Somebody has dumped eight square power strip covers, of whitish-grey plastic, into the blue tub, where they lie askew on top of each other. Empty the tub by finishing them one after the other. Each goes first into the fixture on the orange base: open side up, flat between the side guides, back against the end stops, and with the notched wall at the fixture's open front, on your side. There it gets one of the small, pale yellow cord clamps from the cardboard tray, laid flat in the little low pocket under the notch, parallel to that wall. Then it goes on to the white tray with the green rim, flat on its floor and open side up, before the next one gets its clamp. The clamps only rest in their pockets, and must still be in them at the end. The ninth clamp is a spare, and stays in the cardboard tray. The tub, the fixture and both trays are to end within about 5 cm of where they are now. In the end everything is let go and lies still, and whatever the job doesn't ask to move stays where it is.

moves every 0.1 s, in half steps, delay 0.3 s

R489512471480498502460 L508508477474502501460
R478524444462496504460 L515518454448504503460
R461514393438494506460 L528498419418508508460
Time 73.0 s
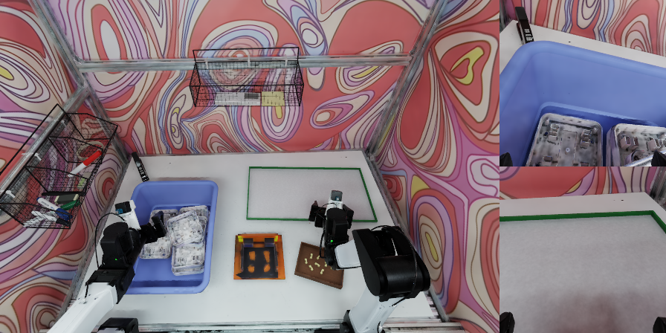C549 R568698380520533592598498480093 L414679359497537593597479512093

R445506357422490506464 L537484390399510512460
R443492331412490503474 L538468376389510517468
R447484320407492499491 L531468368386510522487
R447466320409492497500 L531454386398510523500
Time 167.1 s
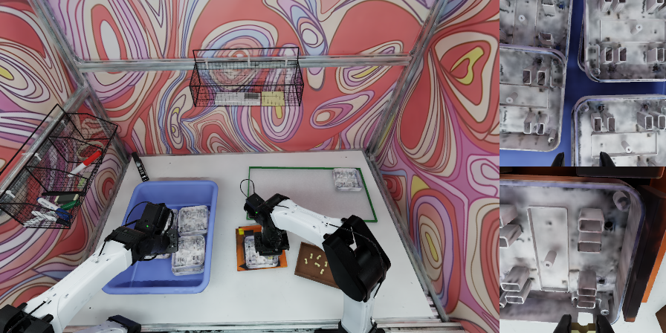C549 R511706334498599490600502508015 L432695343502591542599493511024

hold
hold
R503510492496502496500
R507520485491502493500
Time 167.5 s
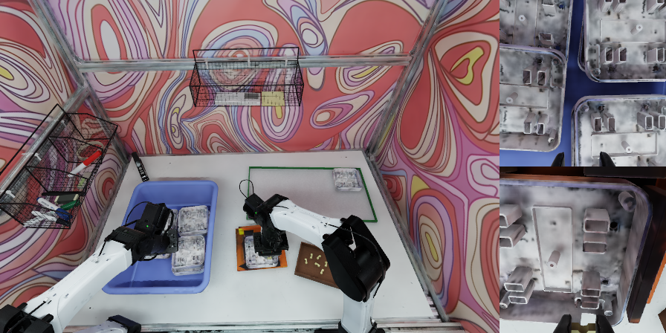C549 R511706334498599490600503508015 L432695343502591542599493511024

R508524483489502491500
R508526483489500491500
R509516487493500495500
R507508489496500496500
R507502491
R507502491
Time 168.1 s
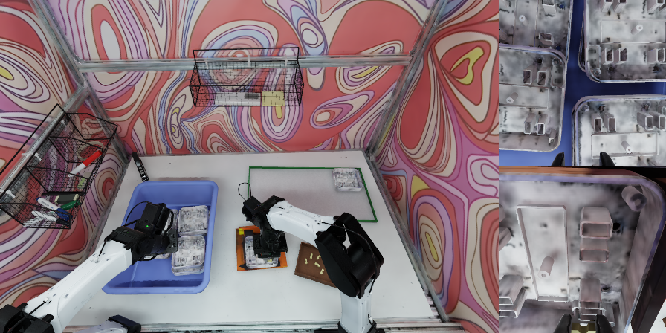C549 R511709333501599486600500508015 L432695343502591542599493510024

R507502491
R507502491
R507502491
R507502491
R507502491
R505500493
R504498496
hold
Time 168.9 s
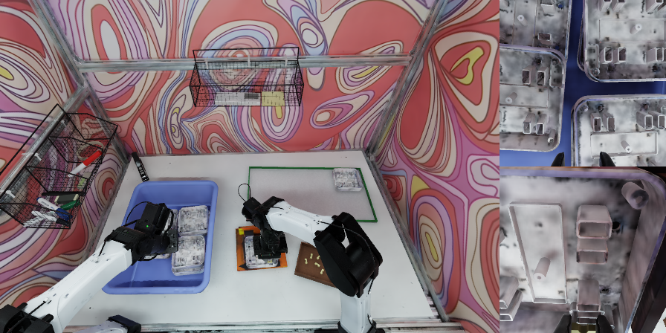C549 R511710333502599485600499507015 L432695343502591542599493510024

hold
hold
hold
hold
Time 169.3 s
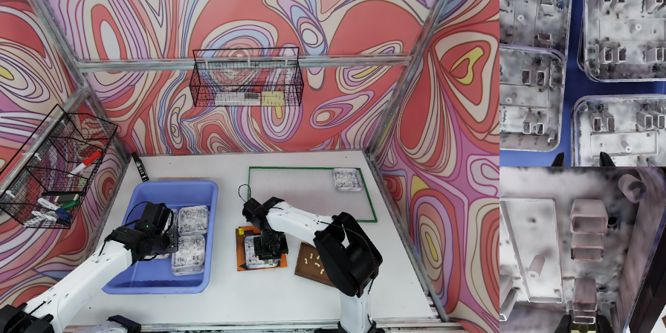C549 R512710332503599484600498507015 L432695343502591542599493510024

R502500500
R502500498
hold
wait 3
R502500500500500500514
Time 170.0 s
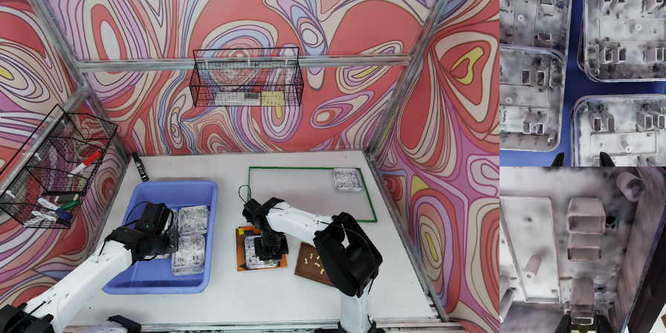C549 R512710332503599484600498507015 L432695343502591542599493510024

R502500500500500500505
hold
hold
R497478506507500505500
R493458511513500509500
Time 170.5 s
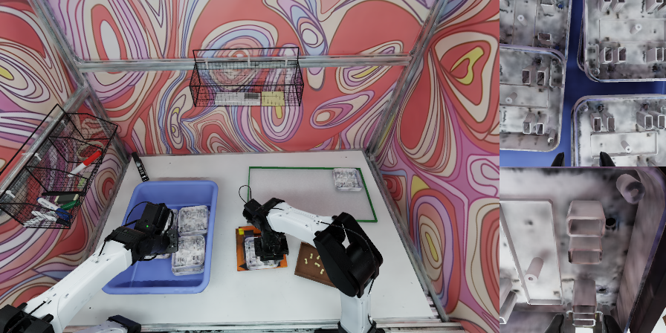C549 R512711331503599484600498507021 L432695343502591542599493510024

R489444513519486512500
R489442511523472512500
R487460507525440506532
R488476505530412499532
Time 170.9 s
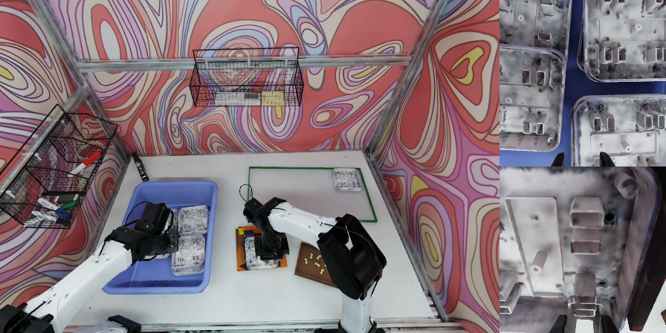C549 R511706332499599488600502508021 L432695343502591542599493510024

R488486505534392497517
R487488509538382498500
R482484520541378506500
R478482524541374512500
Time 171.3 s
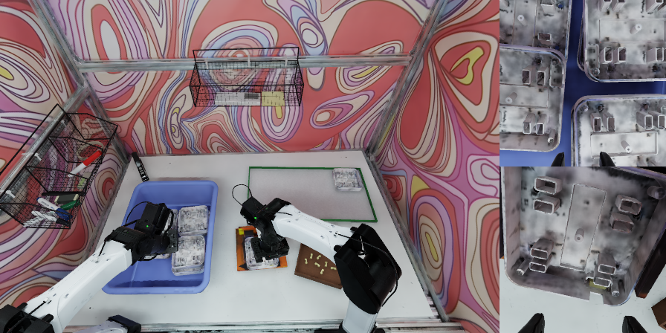C549 R509701329498600498591503541052 L432695343502591542599493510024

R474482525540372518500
R468480523539370524500
R464480522535380527500
R460480520529388529500
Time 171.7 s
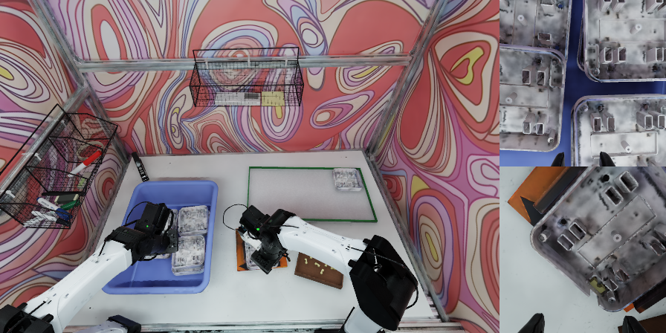C549 R509700328493599508560498580052 L432695343502591542599493510024

R466484520520422522500
R472488517516452516500
R475490515511474513500
R481490514507486511500
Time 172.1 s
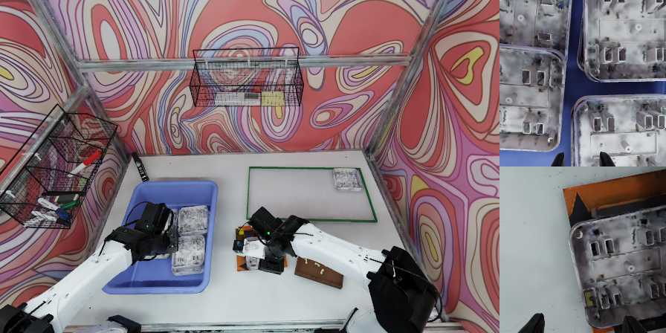C549 R508698327477597511505490599052 L432695343502591542599493510024

R484490516507490509500
R486490516505494510500
R489492515505496508500
R493494511503498506500
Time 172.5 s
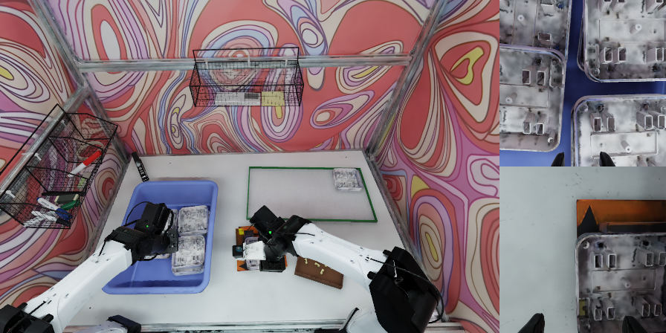C549 R506698328473596511495488599052 L432695343502591542599493510024

R495494507
R496496502
R498496502
R498498502
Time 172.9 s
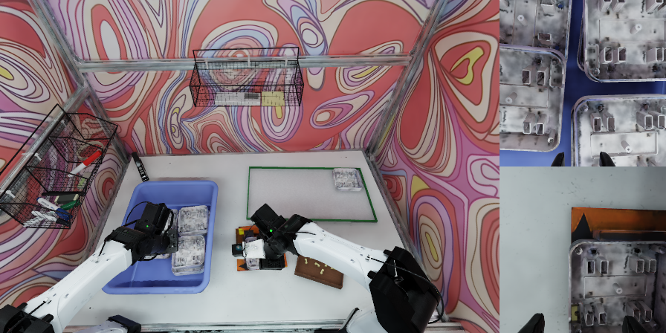C549 R505697329470595512493486599052 L432695343502591542599493510024

R498498502
hold
hold
hold
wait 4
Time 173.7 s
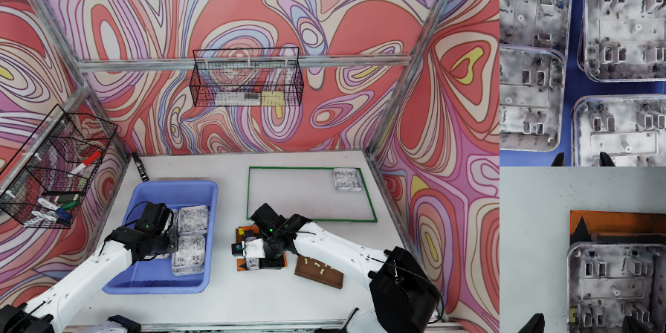C549 R505697329469594512493486599052 L432695343502591542599493510024

R500520498494500499490 L502516496494500503500
R500540496490498499490 L501532494488500505500
R501560494483498496494 L501550490481500508500
R505576487479498492500 L499560488479498508500
R512582481477496488500 L497558486479498508500
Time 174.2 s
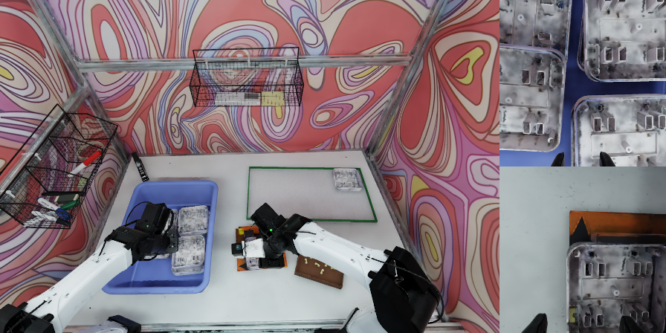C549 R504697329469594511493486599045 L432696343502591541599494510024

R516580476476496486500 L494554484479498508500
R516566476481496488500 L494544484483498508500
R516554476485498487500 L494538482485498508500
R514538478489498491460 L497522486490500505476
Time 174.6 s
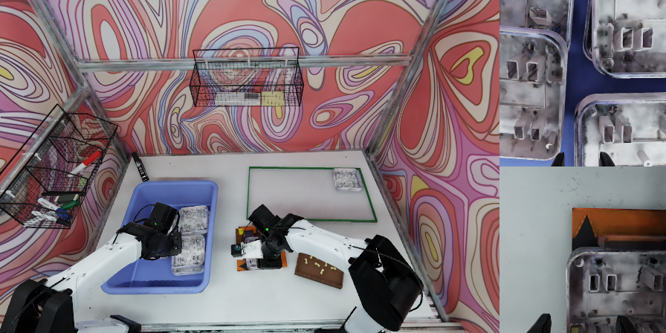C549 R504707329473596502494496600043 L432705342498595530599499511024

R512528481491498493460 L497514488494498505476
R512524481491498495480 L497510490496498502492
R513524487495498494500 L495510490
R513524487495498494500 L495510490496498504500
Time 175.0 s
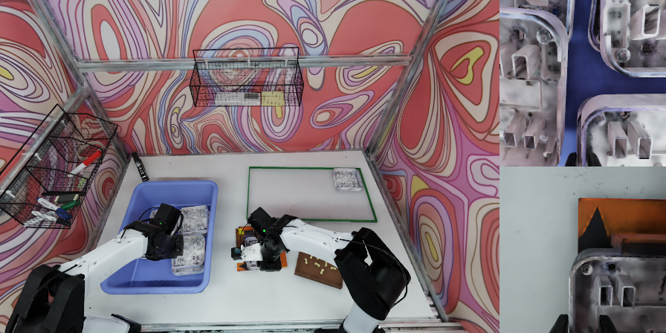C549 R505711328475597498493500600002 L431708341496597525599501511002

R513524487493498495500 L497510488
R512524483493498495498 L497510490
R512524481493498495498 L495510490
R514522478495498494498 L495508490
R514524476493498495498 L495508490
R513498474500500500498 L493486495504500500500
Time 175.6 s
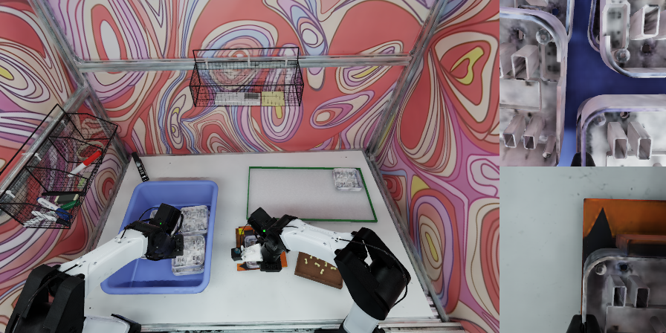C549 R505711328475597498493500600002 L432708341496597525599501511002

R515474474507500505498 L492462499512502497500
R521442474513504511498 L491428493516506494500
R524414475518508514498 L493396493519510494500
R551416509513528509498 L507362493512520495500
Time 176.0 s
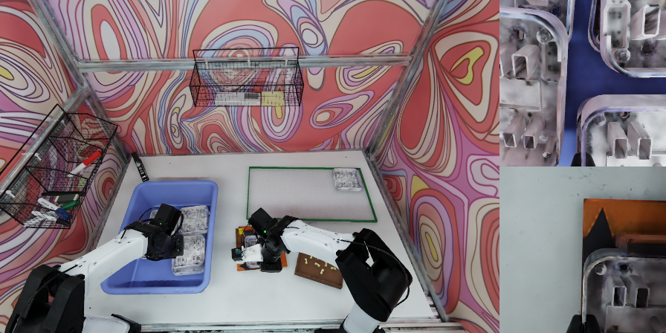C549 R505710328473596500493498600002 L431708341496597526599501512002

R580434540504548502498 L522336496500528498499
R608466575496566498498 L560332516498550500499
R618478596496576498498 L591346521496568500499
R617480603500578500498 L619404520490584505499
